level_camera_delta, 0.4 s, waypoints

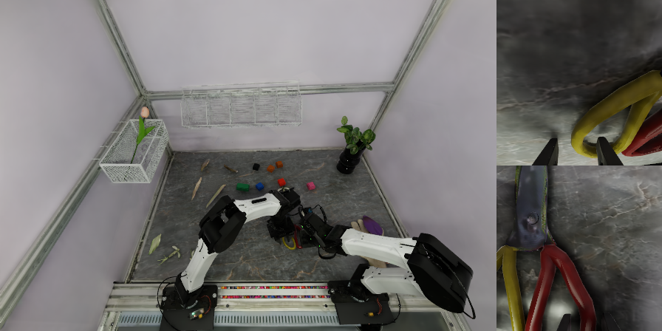R 213 861 344, -14 88 45, 99 8 14, 25. L 118 860 326, 21 93 -29, 96 -13 25, 32. Camera 880, -3 75 66, 100 4 0

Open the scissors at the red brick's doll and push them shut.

R500500500500500500499 L500501502501500500499
